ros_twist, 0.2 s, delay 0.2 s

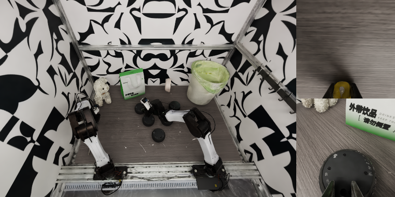R 443 109 57, 53 69 -49, 79 -61 0, 23. L 334 475 16, -5 1 -100, -2 -100 -1, 23. Camera -129 98 898, 63 -3 -78, -2 -100 2

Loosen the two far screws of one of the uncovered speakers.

right_twist: {linear: {x: 0.000, y: 0.000, z: 0.000}, angular: {x: -0.02, y: 0.00, z: -0.01}}
right_gripper: {position: 0.022}
left_twist: {linear: {x: 0.013, y: 0.007, z: 0.027}, angular: {x: 0.01, y: -0.04, z: -0.01}}
left_gripper: {position: 0.000}
